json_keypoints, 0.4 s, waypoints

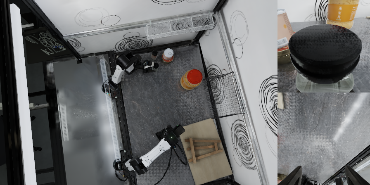R 299 -106 172, -8 19 -98, -93 -36 1, 69. L 349 394 28, 93 -27 -26, -28 -96 1, 43. Camera 139 -16 1537, 3 15 -99, 98 -18 0
{"right": {"points": [309.0, -129.5, 289.2, 340.8, -90.3, 171.5, 257.5, -122.1, 172.2]}, "left": {"points": [237.4, 426.7, 59.3, 339.9, 363.8, 28.6, 357.5, 424.7, 28.2]}}

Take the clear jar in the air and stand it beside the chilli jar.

{"right": {"points": [309.0, -129.7, 289.1, 341.4, -90.1, 171.5, 256.9, -122.3, 172.1]}, "left": {"points": [236.4, 426.1, 57.0, 335.7, 351.8, 25.8, 359.6, 436.9, 24.5]}}
